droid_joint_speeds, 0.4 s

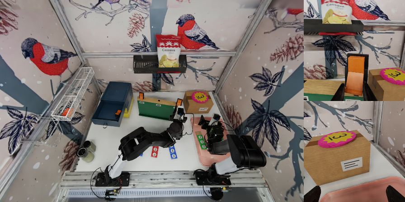R joints -4 89 11 70 8 6, 362 -353 127, 97 -20 -15, -22 -97 -9, 96. L joints -62 122 74 68 -52 16, 364 -111 259, 97 -15 19, -15 -99 0, 24. Camera -116 61 899, 64 0 -77, -1 -100 -1

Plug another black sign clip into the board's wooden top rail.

[0.00, 0.00, 0.00, 0.00, 0.00, 0.00, 0.00, 0.06, 0.44, 0.53, 0.23, -0.09, 0.25, 0.86]
